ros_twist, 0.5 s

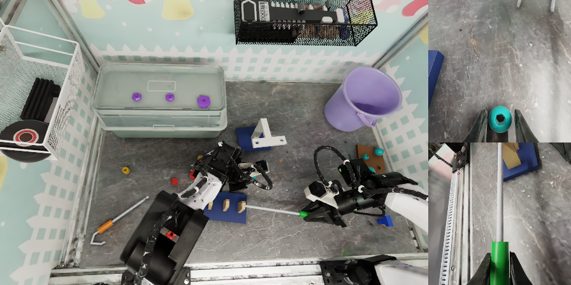R 171 -157 83, -22 74 -64, 87 -15 -47, 19. L 310 -7 30, 8 -77 -63, -100 -9 -2, 27. Camera 127 179 750, 40 -8 -91, -4 -100 7

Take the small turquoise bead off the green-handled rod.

right_twist: {linear: {x: 0.000, y: 0.000, z: 0.000}, angular: {x: 0.00, y: 0.00, z: 0.00}}
right_gripper: {position: 0.000}
left_twist: {linear: {x: 0.000, y: 0.002, z: 0.005}, angular: {x: 0.00, y: 0.00, z: 0.00}}
left_gripper: {position: 0.047}
